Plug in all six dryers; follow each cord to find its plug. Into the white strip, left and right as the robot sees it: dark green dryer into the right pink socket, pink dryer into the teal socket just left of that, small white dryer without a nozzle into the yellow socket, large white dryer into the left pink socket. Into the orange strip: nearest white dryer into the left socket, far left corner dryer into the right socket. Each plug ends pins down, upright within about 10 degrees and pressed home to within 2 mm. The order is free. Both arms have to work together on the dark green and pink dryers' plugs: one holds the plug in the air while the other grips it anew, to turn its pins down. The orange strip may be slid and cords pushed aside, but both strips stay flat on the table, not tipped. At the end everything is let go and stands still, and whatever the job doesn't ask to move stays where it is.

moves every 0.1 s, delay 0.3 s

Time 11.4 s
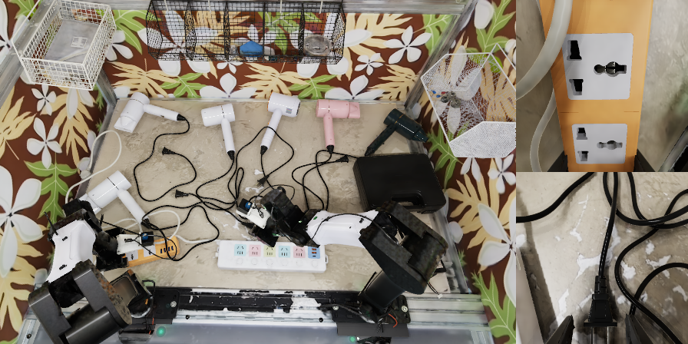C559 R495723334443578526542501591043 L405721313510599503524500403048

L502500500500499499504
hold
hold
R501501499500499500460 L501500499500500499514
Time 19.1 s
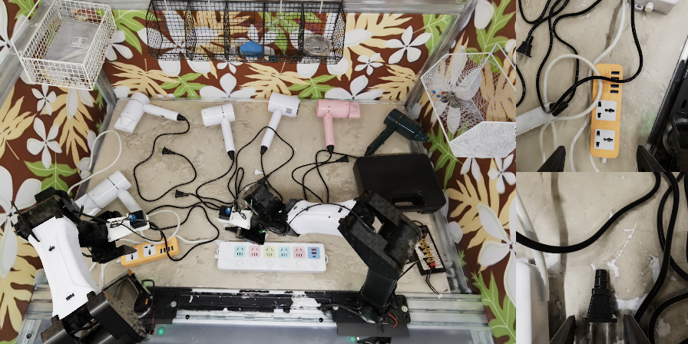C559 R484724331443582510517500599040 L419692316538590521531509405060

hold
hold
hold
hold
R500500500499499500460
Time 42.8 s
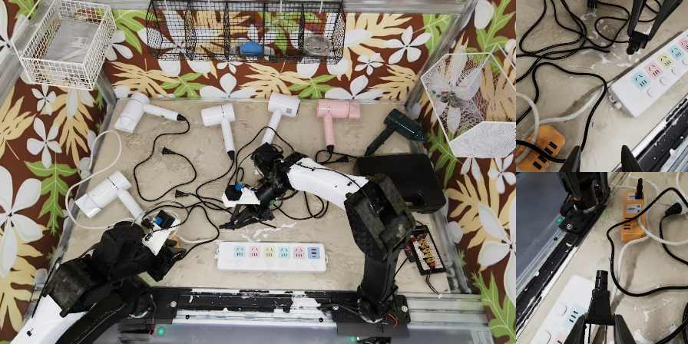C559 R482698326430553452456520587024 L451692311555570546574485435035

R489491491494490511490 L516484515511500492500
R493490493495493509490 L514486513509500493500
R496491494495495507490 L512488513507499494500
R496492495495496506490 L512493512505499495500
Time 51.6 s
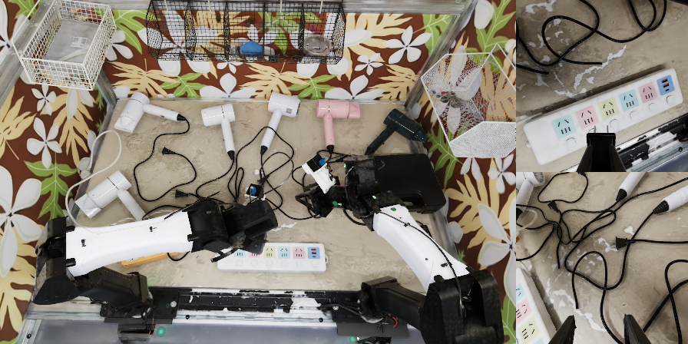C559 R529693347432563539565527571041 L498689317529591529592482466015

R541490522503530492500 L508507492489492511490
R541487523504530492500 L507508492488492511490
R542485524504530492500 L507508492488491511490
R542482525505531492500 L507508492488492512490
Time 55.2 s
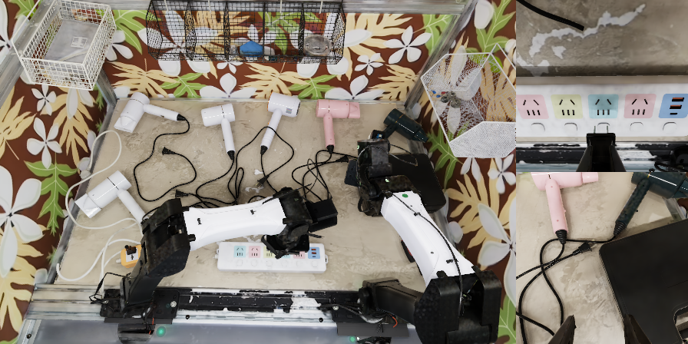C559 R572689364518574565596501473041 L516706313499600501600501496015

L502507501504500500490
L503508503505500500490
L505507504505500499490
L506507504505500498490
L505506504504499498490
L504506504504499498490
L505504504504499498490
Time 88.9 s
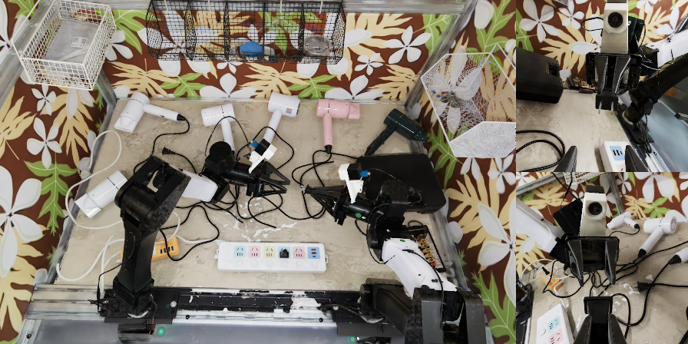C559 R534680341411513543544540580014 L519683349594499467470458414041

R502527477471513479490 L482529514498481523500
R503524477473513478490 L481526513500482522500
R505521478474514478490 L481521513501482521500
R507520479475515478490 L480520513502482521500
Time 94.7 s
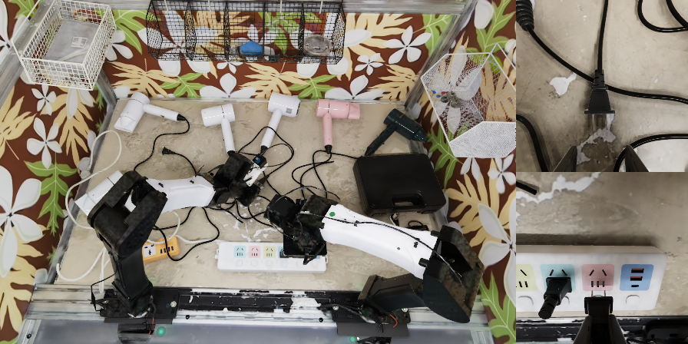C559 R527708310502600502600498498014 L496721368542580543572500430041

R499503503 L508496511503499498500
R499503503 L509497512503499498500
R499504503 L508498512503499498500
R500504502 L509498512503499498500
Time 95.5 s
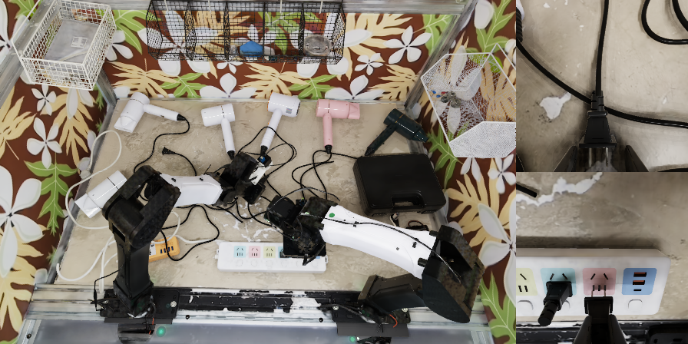C559 R527709310501600502600499497014 L500725372543579544571501430041

L503495505
L503495505
L503496505
L502496505
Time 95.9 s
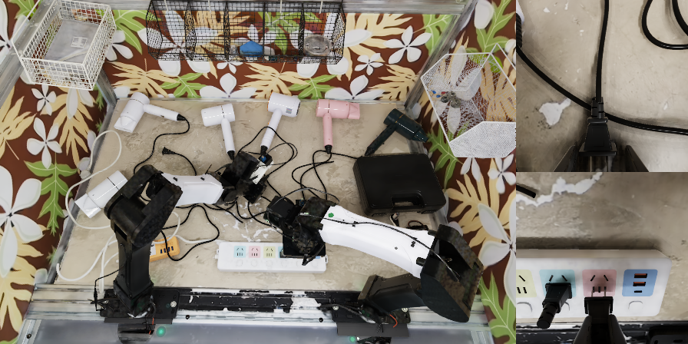C559 R527709310501600502600499497014 L500725372543578545571501430041

L501497503
L500498501
hold
hold
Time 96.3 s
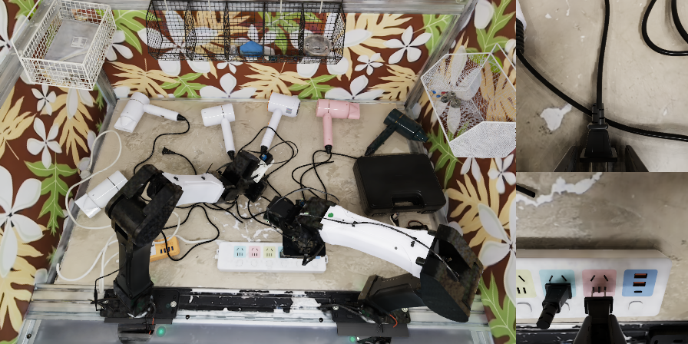C559 R527709310501600502600499497014 L501724373544578545572500430041

R500501501
R501502501501501500490
R501502501
R501503501
R501504500
R501504500
R501504500
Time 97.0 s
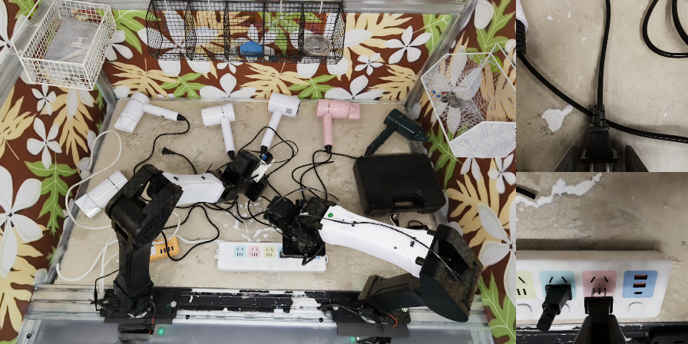C559 R527709310501600503600499497014 L501724374543578546572500431041

R501504500
R501508500
R501511500
R501513500
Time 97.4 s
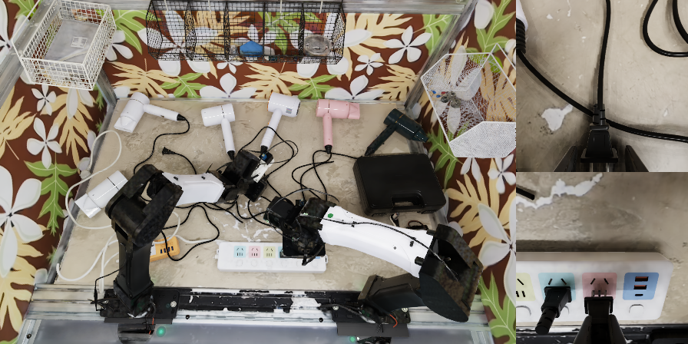C559 R527710311501600503600499497014 L501724374543578545572500431041

R500514500
R500510500
R501513500
R502517500
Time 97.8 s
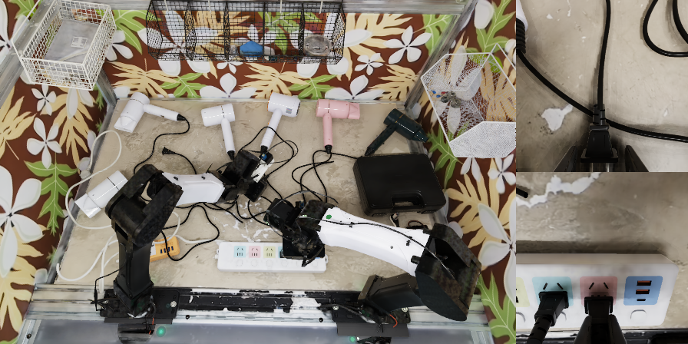C559 R527712310502600503600499497014 L501724374543578545572500431041

R501516500
R502518499
R502520499
R502517498
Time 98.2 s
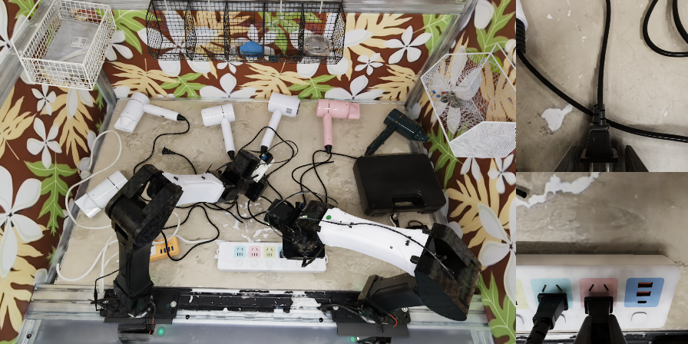C559 R527713310501600503600499497014 L501724374543578545572500431041

R502517498
R502513498
R502509498
R502505498
R502501498
R502501498
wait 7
R500501499499500499523 L500499501501500500460
R500501499499500499523 L500500500501500500460
R500501499499501499519 L500500500501500500475
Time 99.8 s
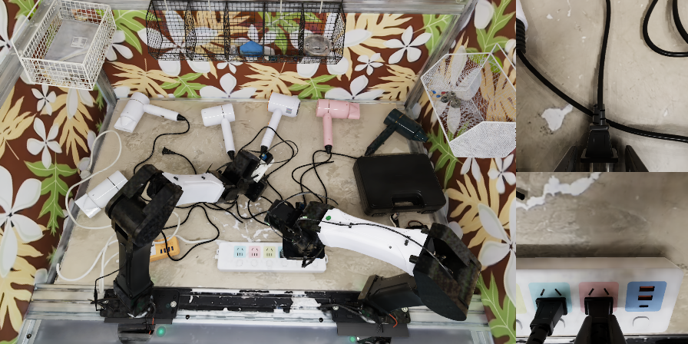C559 R527714311501600504600499497014 L501724374543578545572500431041

L500500500500500500475
L500500500500500500475
hold
R500489500
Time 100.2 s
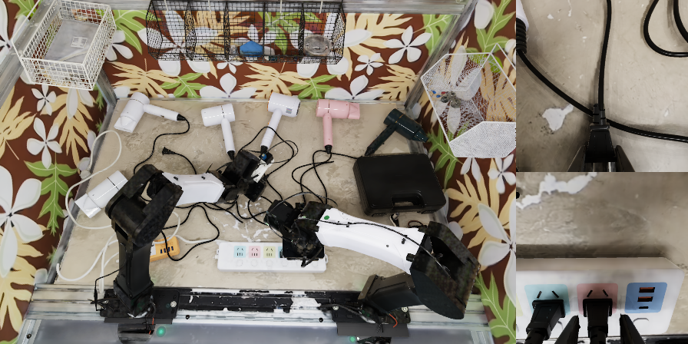C559 R527715311502600503600498497034 L501724374543578546572501431025

R500479500
R499465500501499501500 L498494498
R500457500502498502500 L496488495
R503464500505495503500 L496474495
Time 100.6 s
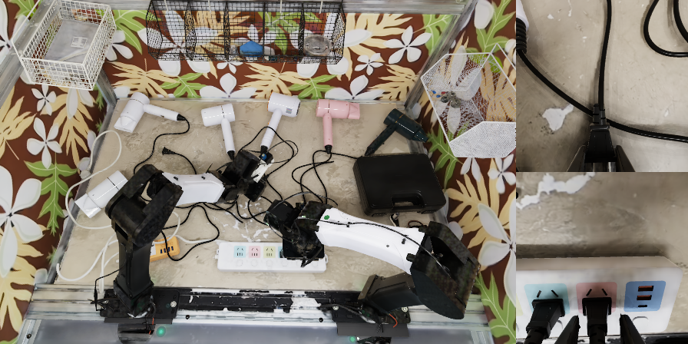C559 R527714311502600503600498496034 L501724374543578546572501431026

R506475501508492503500 L496461495
R507488499507492501500 L497465496
R504492501510489503500 L500465494500504499490
R503494503513487504500 L500469489499509499490
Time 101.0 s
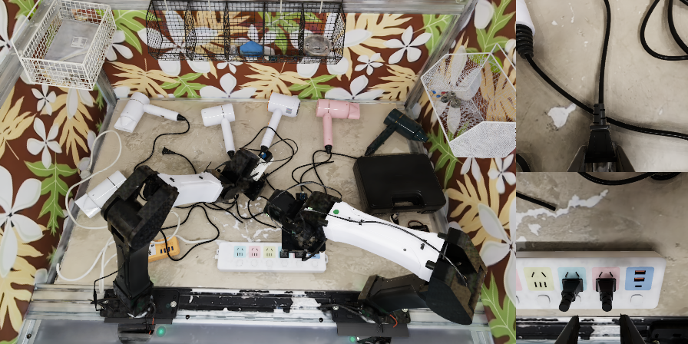C559 R525702312498600507600502496034 L500720373543577546572501431026

R502494505516485506500 L502473482498516498490
R498492509518484507500 L506472478498522496490
R495492511519483508500 L509474475499526495490
R493492512519483508500 L508476475499528494490
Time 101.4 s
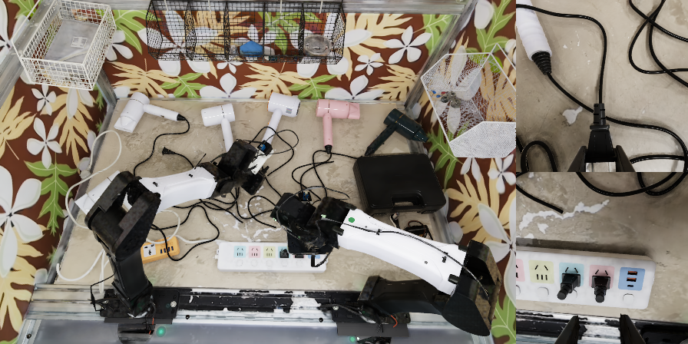C559 R528699312494599515600505505034 L501709372546576546570501429026

R493492512519483509500 L509479474499529494490
R492491512520483509500 L510479473499530493490
R491491512520483510500 L510480472499530492490
R490491512520483510500 L510481471499531492490
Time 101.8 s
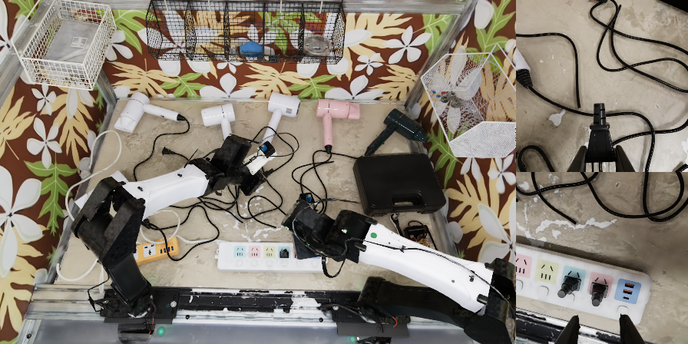C559 R529697313484594529597510521034 L503701366558574535553498415026

R488490513520483510500 L509482471499531491490
R488490513521483510500 L509483470500531491490
R488489513521483510500 L508487469499531491490
R488489513521484511500 L508491469498531492490
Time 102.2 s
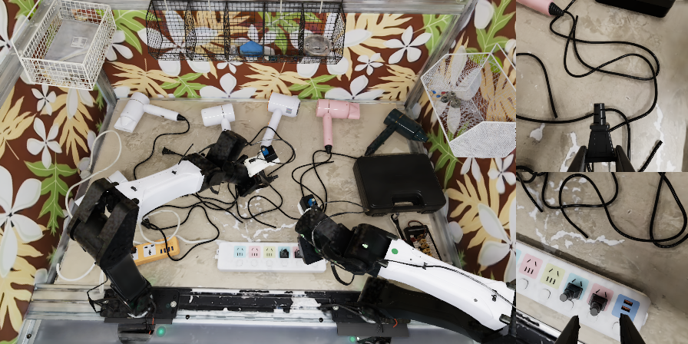C559 R529696315472587541592512537034 L505697360569571517529496404026

R487488513521483512500 L507495469498531492490
R486487511521482512500 L507501469497530492490
R485487510521481512500 L505508467495530493490
R483486509521480512500 L504510467494530493490
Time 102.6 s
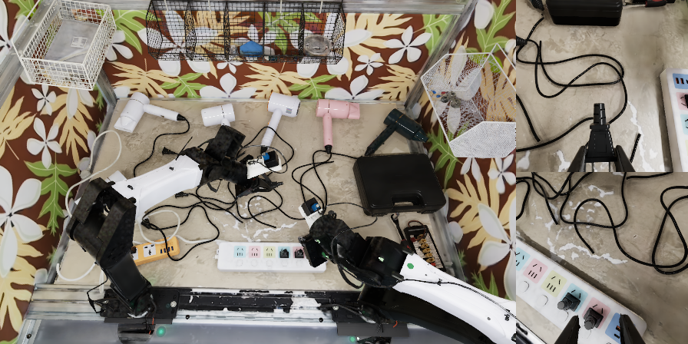C559 R529696317460576551585511551034 L508692353576565500501498400026

R483485508521480513500 L504509468495530492490
R483484507522479513500 L504509466495531492490
R479485508521480512500 L504511465494530492490
R476486508519482511500 L503511467493527493490
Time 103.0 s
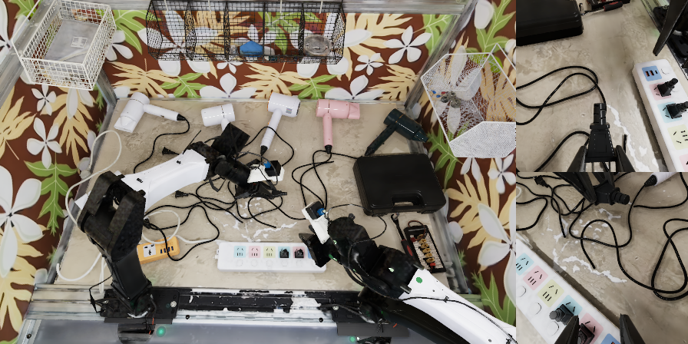C559 R529696320448564556577508563034 L510693347576562480475500403026

R476486507516485510500 L501510469492522494490
R477486507513488508500 L500508473492517495490
R480486507511492507500 L499505478492512496490
R482487507509494507500 L500503482492509496490
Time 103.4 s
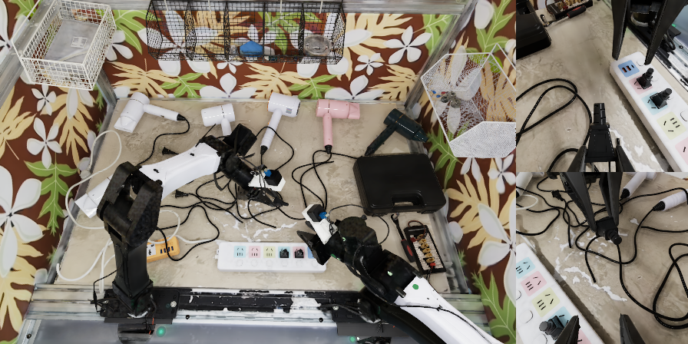C559 R527697323437554556569504573034 L512696342571559462451503413026

R484489507508495506500 L500504483491507497490
R485490507507496506500 L501504484491506497490
R485490506507496506500 L501505485491506498490
R487489504507496506500 L501503486491504498490
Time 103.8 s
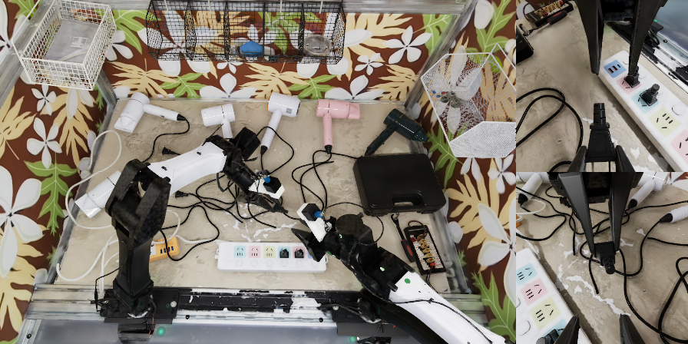C559 R524698325434550556565502576034 L512698339568557455442506419025

R489488502507496506500 L501502488490503498490
R491488502507496505500 L500501488490502499490
R492489501506497505500 L500501488490502499490
R493491500505496504500 L500501488490502499490
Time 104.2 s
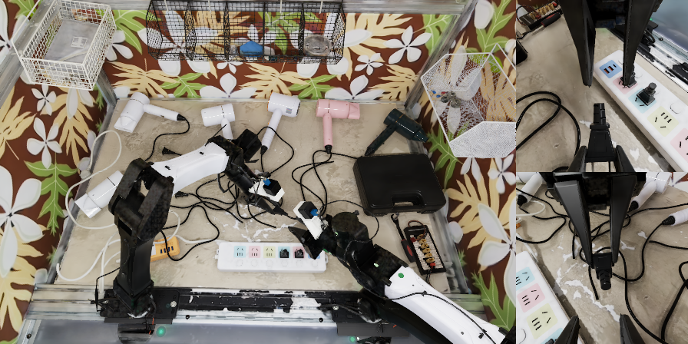C559 R522698327433550556565502576034 L512699338567557453439507421025

R493491500505497504500 L500501490491502499490
R494491499505497504500 L500500493494501499490
R495493500504498503500 L500498496497500499490
R497494500503498502500 L500498498
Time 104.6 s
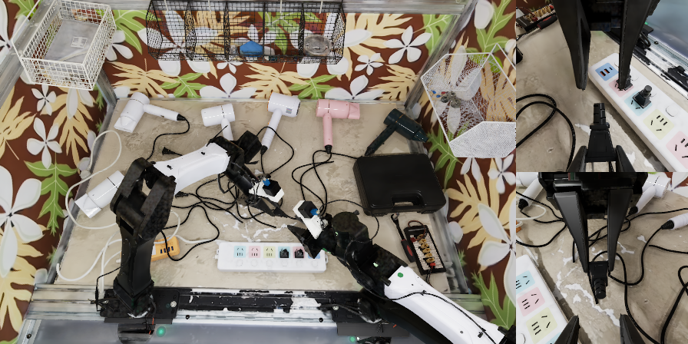C559 R521697327432548556564501576034 L512699337567555449438503422026

R498495500
R499498500
hold
hold
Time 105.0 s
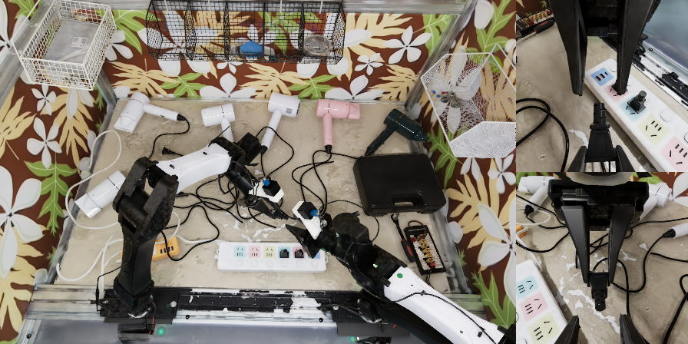C559 R520696327430544556563500578034 L512699335567552447437501422026

hold
hold
hold
hold
L500498501
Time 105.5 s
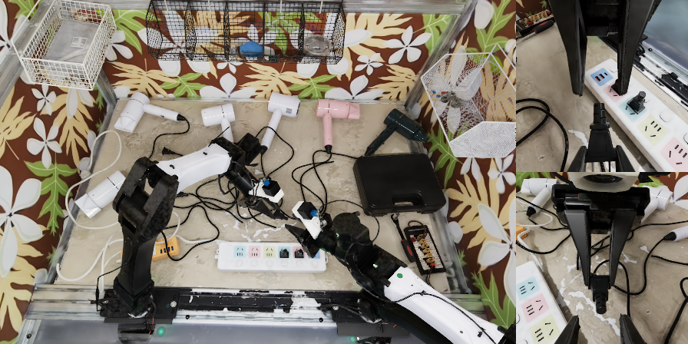C559 R520695327429543556562500578034 L512699335567552447437500422026

L500498501
R495503504498499500500 L500498501
R491504507496498501500 L500498501
R488504509496498501500 L500498501
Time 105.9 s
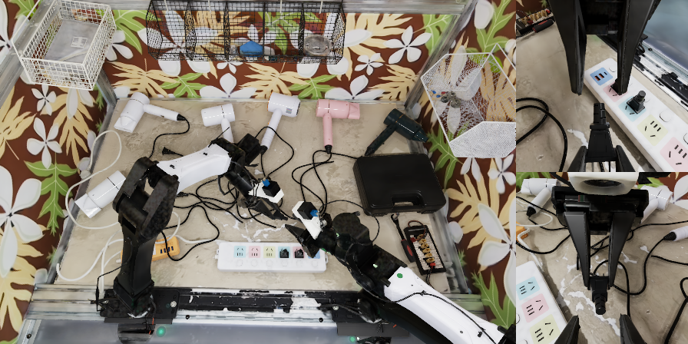C559 R520695327429543556562500578034 L512700335567552447438500422026

R490496508498498503500
R490488509502499505500
R490485510503500505500
R489485511503500505500
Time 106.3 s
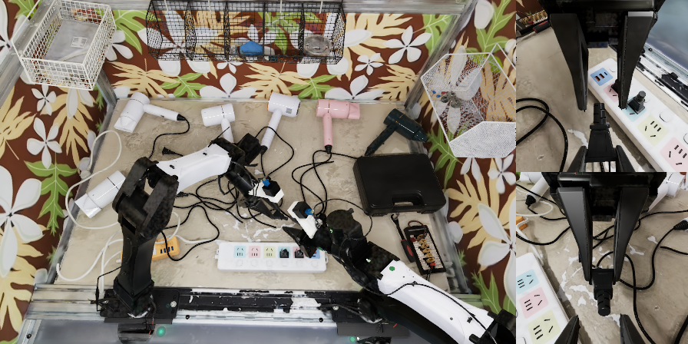C559 R518701328430549551560503580034 L512699335567552447438500422026

R488487510503500504500
R488490510502501504500
R490489509502501504500
R492488508503501504500
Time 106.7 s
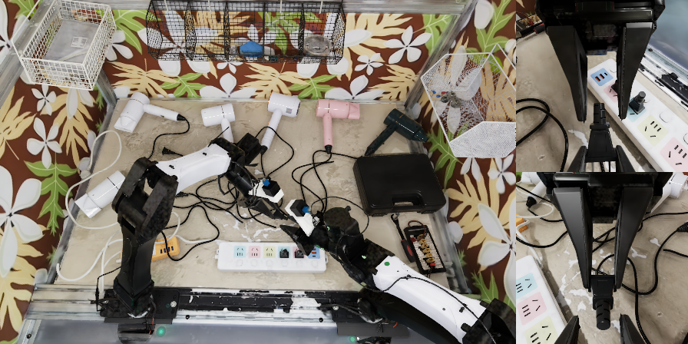C559 R517701329429548551560503580034 L512699335567552447438501422026

R494485507503501504500
R495486506503501503500
R495488506502501503500
R496488505502501503500
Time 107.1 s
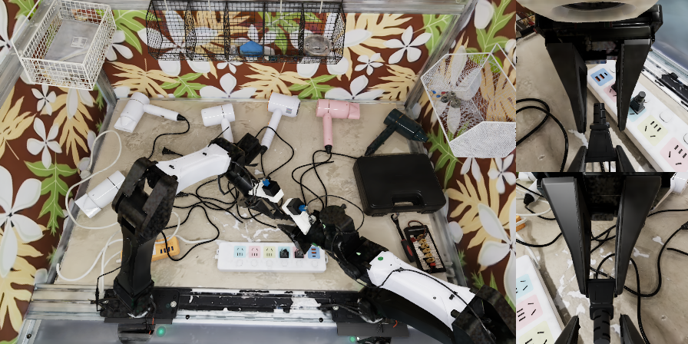C559 R515703330429549550559504580034 L512699335567552447438501422026

R496490504
R498495502
R499498501
hold
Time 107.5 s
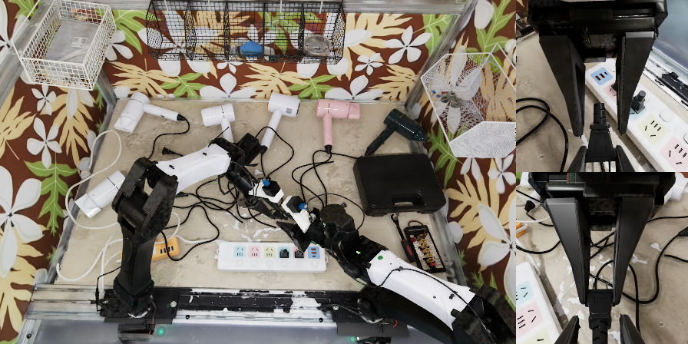C559 R514700331428547551559504580034 L512699335567552447438501422026

hold
hold
hold
R500500500500500499466
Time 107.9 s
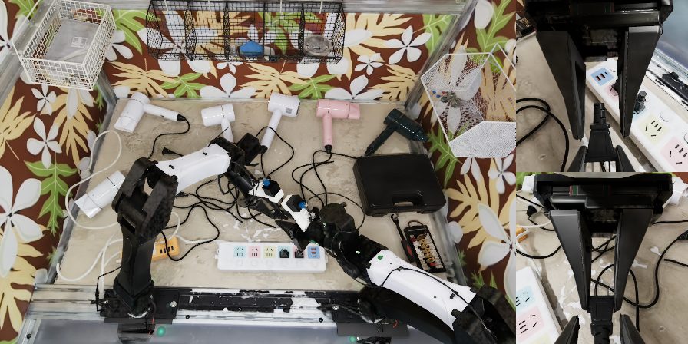C559 R514699332427546552560504580034 L512699335567552447438501422026

R500500500500500499465
R500500500500500500485
R500500500499500500485
R500500500499500500485
hold
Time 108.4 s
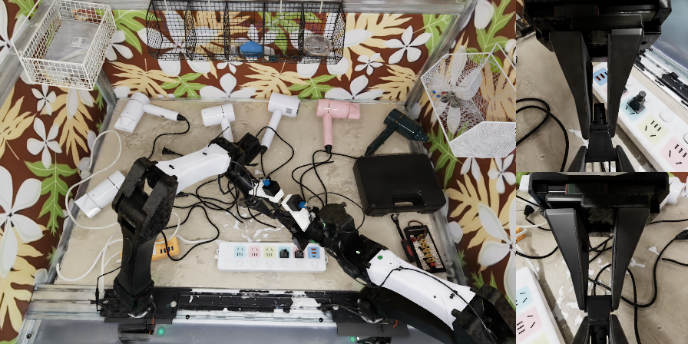C559 R514699332428546552560504580016 L512699335567552447438501422026

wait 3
L500500500500500500517
L500500500500500500517
L500500500500500500515
R501502499
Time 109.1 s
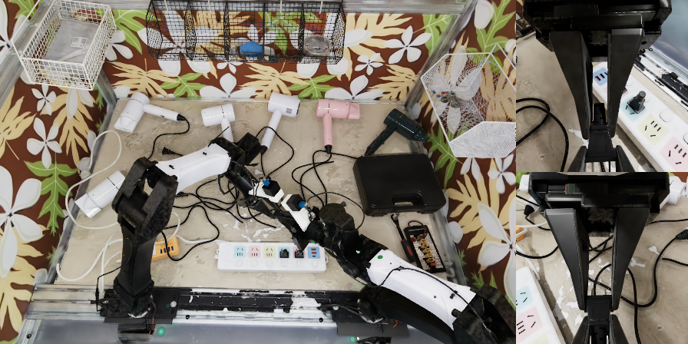C559 R514699332428546552560504580016 L512699335567552447438500422026

R501503498
R501503499
R502502498 L496497503
R503502497 L492494506
R509497492 L485489510499499502500
R516493487 L480487512497498503500
R513494487498501498490 L476485511494494509500
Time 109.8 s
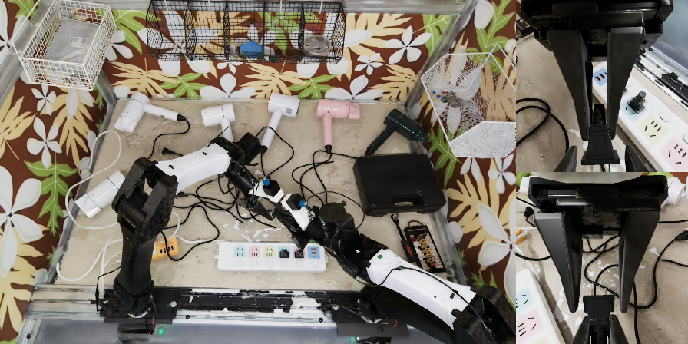C559 R514699332428546552561505579016 L512699335567552447438501422041

R508500490495502495490 L476486506490491514500
R502506493491504493490 L477488501487488518500
R499505495490506492490 L477487500486485520500
R499501497491507493490 L477488502485483520500
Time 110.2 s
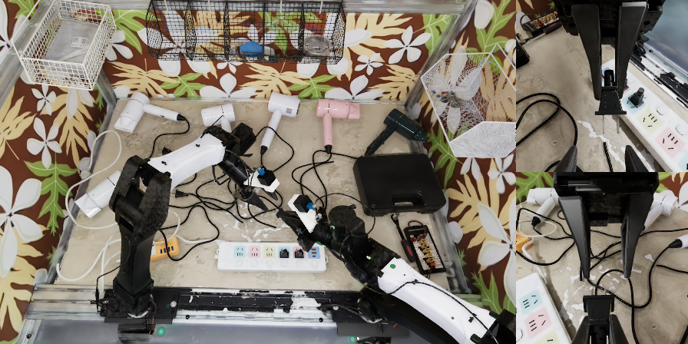C559 R516693330427542554560504580016 L508693340568553449440499420041

R500500498492508494490 L476490504485481521500
R502501499492509494490 L477493504485480521500
R502501499492509494490 L477494504485480521500
R501500499492510494490 L477494504486480520500
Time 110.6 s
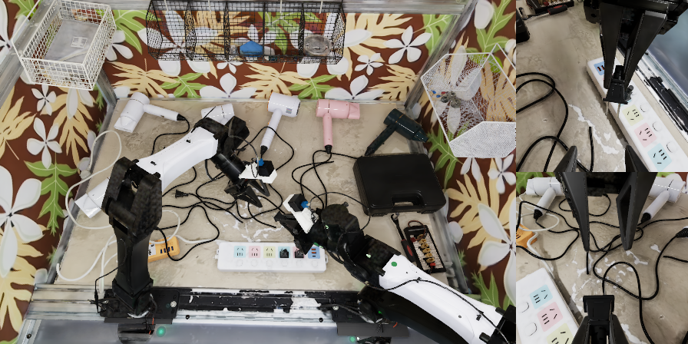C559 R514692327430550551562508578016 L503688341565559452452482414041

R501500499492510494490 L477494505486479520500
R501500499493509494490 L476495505486479520500
R503501499493510494490 L477496505486479519500
R503501499493509494490 L477497505487478519500
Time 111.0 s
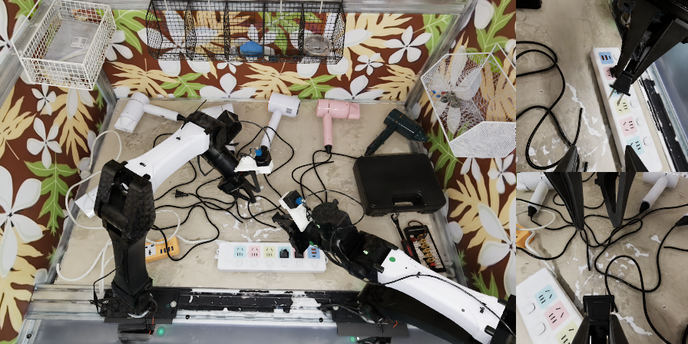C559 R513691326435557550567511573016 L497686343562565456473465410041

R501499499493509494490 L477497505487478519500
R501500499493509494490 L477497505488478519500
R501501498493509494490 L477497506488477518500
R502501498493509494490 L477498505488477518500
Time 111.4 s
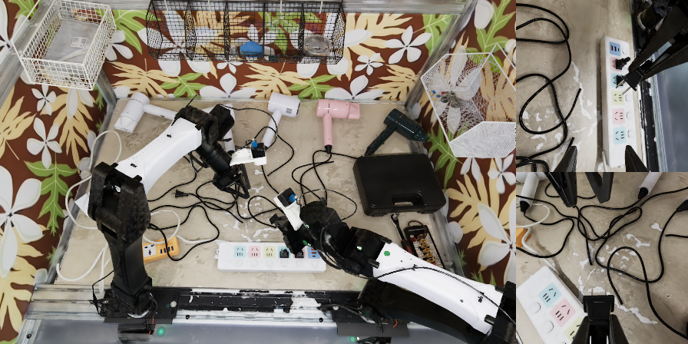C559 R511691325441564549572514568016 L492684344558571461498453412041

R503501498493509493490 L477499505488476517500
R503501498494509493490 L477499505489476517500
R503502497494509493490 L477499505489476517500
R503503497494509493490 L477500505490476517500
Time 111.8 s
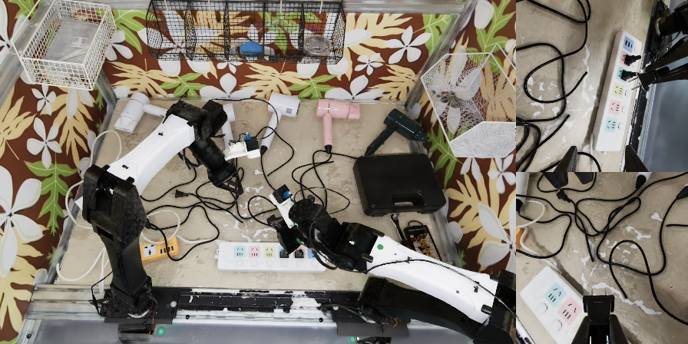C559 R510690324447570547577516562016 L486683346554577465524446419041

R503503498493509493490 L477501506490476516500
R503502498493509493490 L476502506490475516500
R503501497494508493490 L476502506491475516500
R503502496494508493490 L476502506491475516500
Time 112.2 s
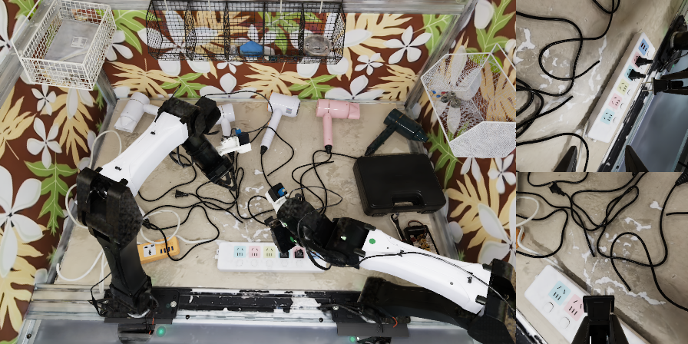C559 R508689323453576545581517556016 L481682348550581470549445432041

R504503496494508493490 L477502506492475516500
R504504497494508493490 L477503506492474515500
R504504497494508493490 L476503506493474515500
R503503497494508492490 L476504506493473515500
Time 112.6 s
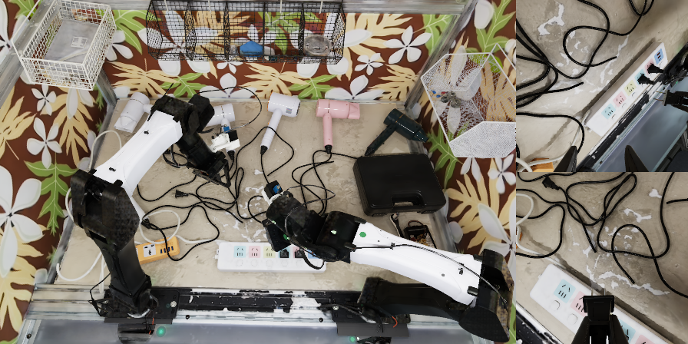C559 R506689322458581542585518549016 L476682350545586474570448450041

R503503496494508492490 L475506506492473515500
R504503496494508492490 L475508505492473515500
R505505496494507492490 L475509505492473515500
R505505496494507492490 L475510504493473515500
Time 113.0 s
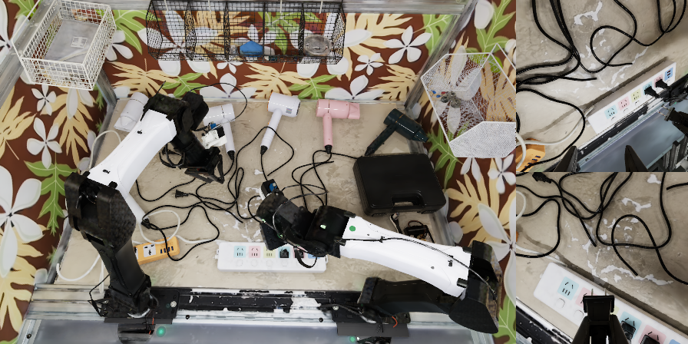C559 R504688321464585538589519542016 L470681352540589480585456471041

R505505495493507492490 L475510503493472514500
R504505494493507492490 L474512503493472514500
R504505493493506492490 L474513504494472514500
R504506492492506491490 L475514506494472514500
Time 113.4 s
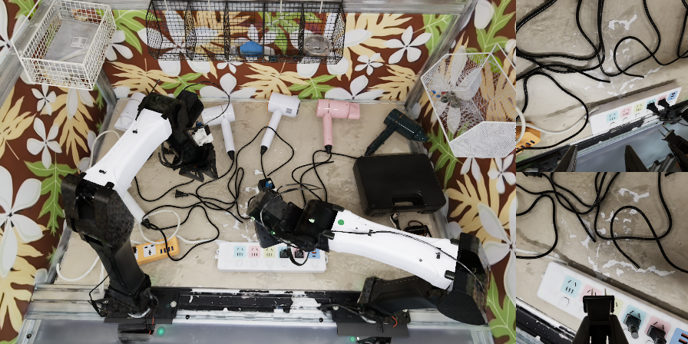C559 R503688320469589535592518535016 L465682354534593484594465496041

R504507492492506491490 L475515506495472514500
R504507492492506491490 L475515506496471513500
R505507491492506492490 L474516506496471513500
R505507491492506492490 L474515506497471513500
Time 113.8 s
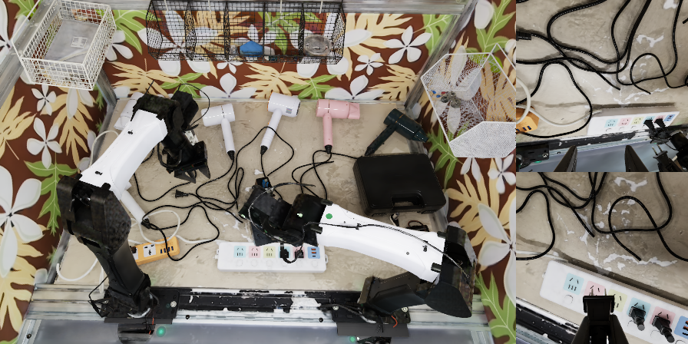C559 R501688320475592530595517528016 L460684355528595487594475522041

R504507491492506492490 L475515507497471513500
R504507491492506491490 L474516506498471513500
R504507491491505491490 L474517506498471513500
R505507491491505491490 L473518506498471513500
